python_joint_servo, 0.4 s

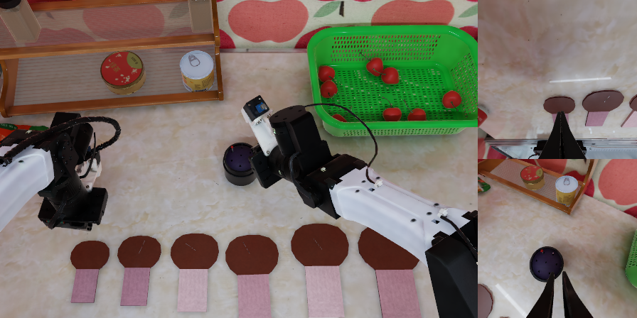R joints 32 105 66 -3 -1 -3, 420 -38 109, 61 40 -69, 57 -82 2, 13. L joints -5 101 68 -61 -1 -2, 291 282 61, -7 2 -100, -7 -100 -1, 0. Camera 0 1 848, 48 0 -88, -1 -100 0
right.servo_j([0.552, 1.841, 1.158, -0.060, -0.016, -0.046])
right.gripper.move(0.013)
left.servo_j([-0.086, 1.767, 1.185, -1.061, -0.012, -0.027])
left.gripper.move(0.000)

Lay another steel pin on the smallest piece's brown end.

right.servo_j([0.562, 1.864, 1.140, 0.010, -0.030, -0.030])
right.gripper.move(0.012)
left.servo_j([-0.070, 1.767, 1.160, -1.139, 0.001, -0.002])
